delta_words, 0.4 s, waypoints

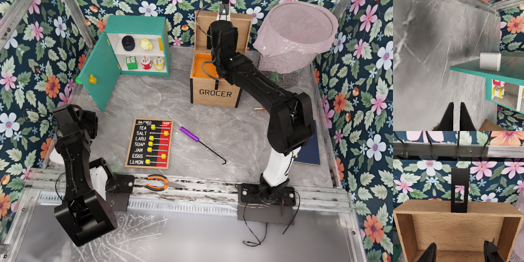R 95 552 699, 11 18 98, 99 -4 -10, 50. L -403 766 454, -9 63 77, 16 -75 64, 7. Camera 878, 0 89 46, 100 0 0

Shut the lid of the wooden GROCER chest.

R right 4 up 42 away 40 tipaway 17 cw 1 tipright 1 open 1 L left 50 up 47 away 27 tipaway 22 ccw 7 tipright 6 open 1
